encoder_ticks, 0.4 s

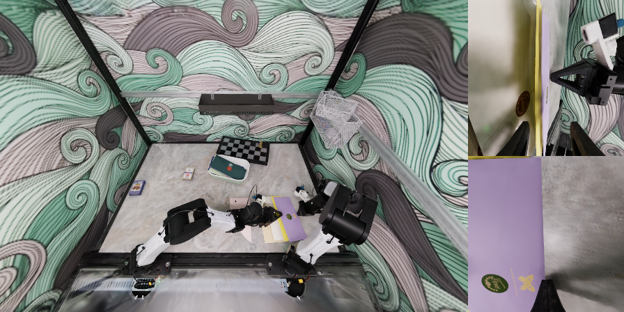R joints -34 103 55 -55 -14 -45, 217 -403 14, -4 32 -95, 16 -93 -32, 0. L joints -68 137 77 38 9 -87, 193 -278 45, 17 -92 -35, 7 -34 94, 44. Camera -59 -63 801, 65 0 -76, 0 -100 0
1656,3220,2672,1424,1891,1534,0,1271,3606,2928,2485,2156,1061,44

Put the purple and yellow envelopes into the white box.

1658,3228,2658,1432,1895,1525,0,1262,3663,3036,2411,2139,1048,44
